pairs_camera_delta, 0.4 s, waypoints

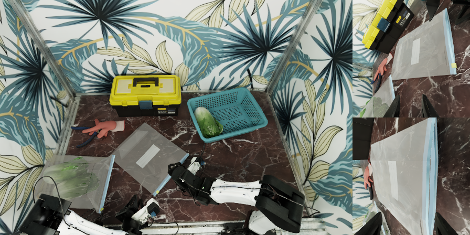R -8 235 947, -43 -14 89, 50 78 37, 66. L -146 310 815, 7 -53 84, 61 70 38, 27. Camera 996, 1 -56 -83

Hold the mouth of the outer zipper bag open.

R: position x=+30 y=-51 z=-1 rotation rx=+3.6 ry=+0.8 rz=-12.3 grip=+28 | L: position x=+0 y=+0 z=+0 rotation rx=+0.1 ry=+0.0 rz=+0.0 grip=+1
